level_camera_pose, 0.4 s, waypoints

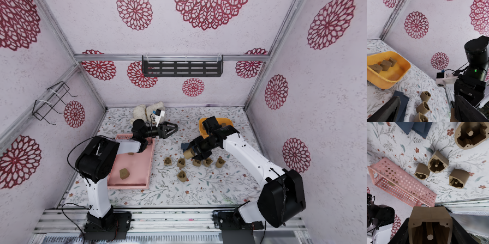R 39 627 321, -62 78 3, 50 42 -76, 44. L -44 591 452, 99 -8 14, 6 -62 -78, 71. Camera 799, 0 77 64, 100 0 0
R510657330438578503550542424044 L489648363599492514506438422071

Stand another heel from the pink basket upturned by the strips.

R518667321470595510564528428030 L491652365600493505501449414072
